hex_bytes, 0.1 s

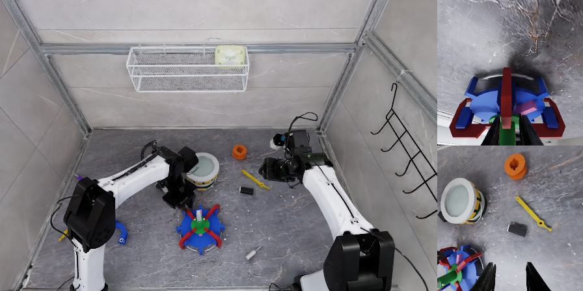R 165 698 481, -35 82 46, 93 35 10, 34. L -108 802 399, 20 96 -19, 67 0 74, 19. Camera 885, 0 76 65, 100 0 0

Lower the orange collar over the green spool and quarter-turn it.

85A7EF8AA7C67FC7D98458037F977B7FD817813CD3
